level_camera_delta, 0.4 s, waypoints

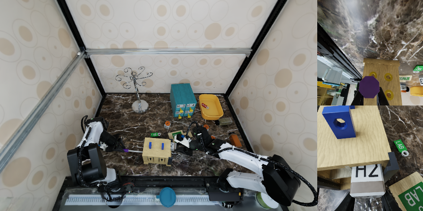R 115 770 320, -79 59 13, 19 3 98, 38. L -209 763 304, 53 84 -14, 10 10 99, 17. Camera 883, 0 76 65, 100 -1 0

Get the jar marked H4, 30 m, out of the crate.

R500504500501500501494 L500500500500500500483
